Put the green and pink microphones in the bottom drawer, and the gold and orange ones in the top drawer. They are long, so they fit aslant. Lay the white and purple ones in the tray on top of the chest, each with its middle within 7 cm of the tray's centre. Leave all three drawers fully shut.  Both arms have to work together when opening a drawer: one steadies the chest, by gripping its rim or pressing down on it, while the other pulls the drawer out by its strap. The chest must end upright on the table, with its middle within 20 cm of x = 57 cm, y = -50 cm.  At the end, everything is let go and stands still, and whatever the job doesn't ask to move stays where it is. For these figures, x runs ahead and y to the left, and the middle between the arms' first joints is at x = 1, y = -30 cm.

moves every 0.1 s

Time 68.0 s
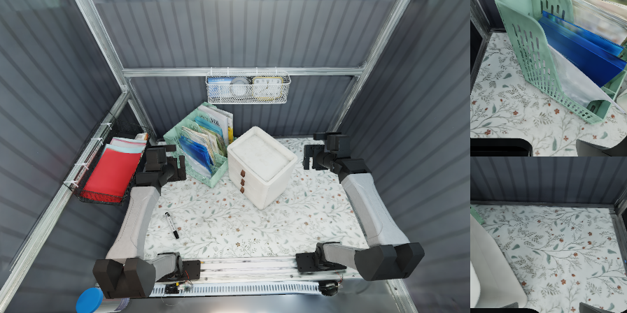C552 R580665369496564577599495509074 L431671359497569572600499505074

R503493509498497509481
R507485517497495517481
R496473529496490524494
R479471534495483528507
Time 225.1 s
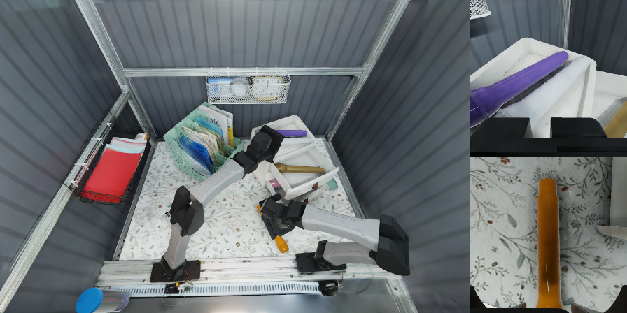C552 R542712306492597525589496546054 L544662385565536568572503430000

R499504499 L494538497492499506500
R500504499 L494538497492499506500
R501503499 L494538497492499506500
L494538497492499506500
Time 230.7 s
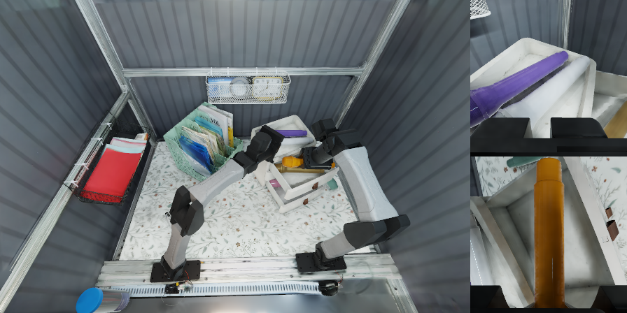C552 R564657363504593536503536407031 L544662385565536568572503430000

R501489501503502502490 L494538497492499506500
R501489501503502502490 L494538497492499506500
R501491501502502501490 L494538497492499506500
R500494500 L494538497492499506500
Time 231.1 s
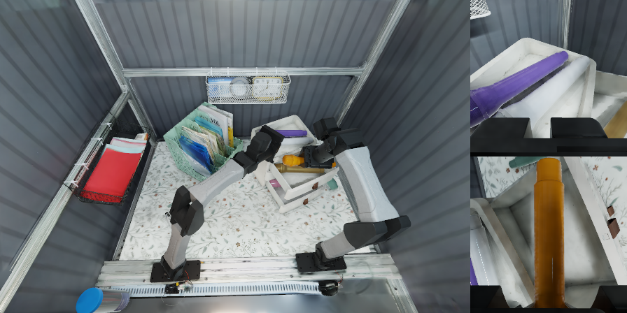C552 R564655363504593538501538407031 L544662385565536568572503430000

R500497500 L494538497492499506500
L494538497492499506500
L494538497492499506500
R500509501497499500490 L494538497492499506500
R499519503494499500490 L494538497492499506500
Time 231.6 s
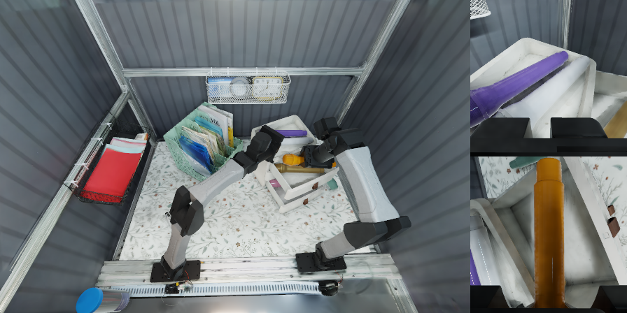C552 R564654363503592538500538407031 L544662385565536568572503430000

R500528504491498499490 L494538497492499506500
R500537504487497499490 L494538497492499506500
R502540503486497499490 L494538497492499506500
R503538501487496499490 L494538497492499506500
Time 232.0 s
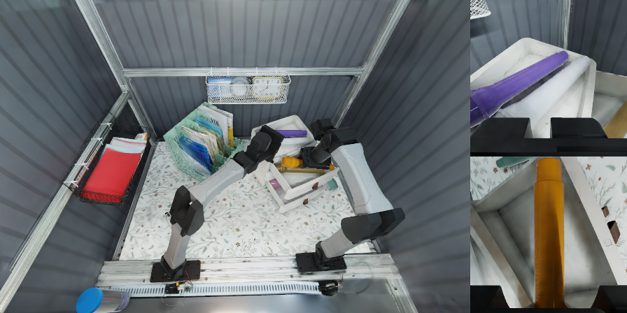C552 R565662364504596529500529404031 L544662385565536568572503430000

R503534499488495498490 L494538497492499506500
R504532498488495498490 L494538497492499506500
R503532497488495497490 L494538497492499506500
R503533495489496496490 L494538497492499506500
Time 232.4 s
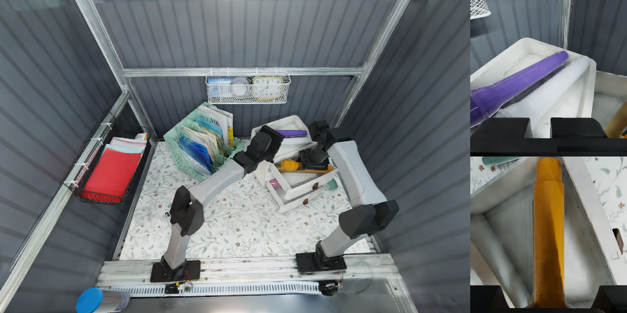C552 R566668365504598521503521402031 L544662385565536568572503430000

R501533494491496492490 L494538497492499506500
R500532495493497490490 L494538497492499506500
R500531497495498487490 L494538497492499506500
R500532498497499485490 L494538497492499506500
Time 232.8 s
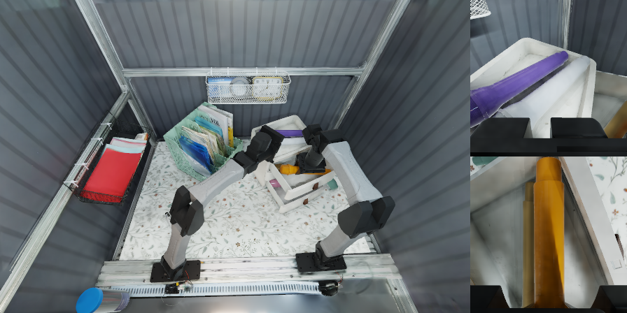C552 R565674364511598518507517402031 L544662385565536568572503430000

R501532499497500485490 L494538497492499506500
R503532498497500485490 L494538497492499506500
R504525499497501488490 L494538497492499506500
R504520498497500491490 L494538497492499506500
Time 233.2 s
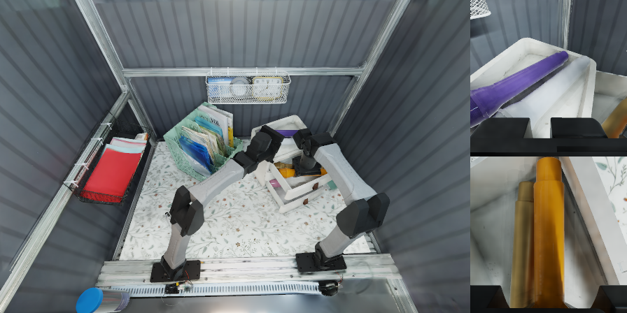C552 R565679364521596518509516402031 L544662385565536568572503430000

R503515499498500494490 L494538497492499506500
R503514498498500495490 L494538497492499506500
R502513498497500496514 L494538497492499506500
R501513497497499497509 L494538497492499506500
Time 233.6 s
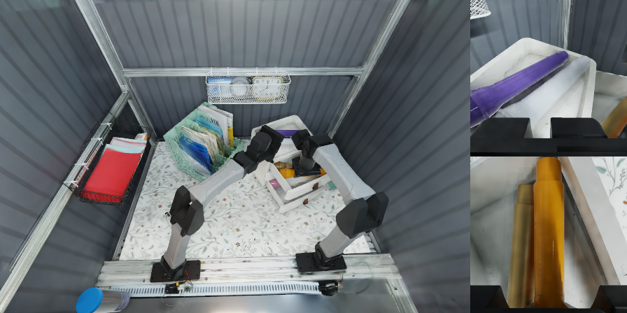C552 R566680364524596517509516402037 L544662385565536568572503430000

R501510498497499498509 L494538497492499506500
R500508499 L494538497492499506500
R500504499 L494538497492499506500
R499502499 L494538497492499506500
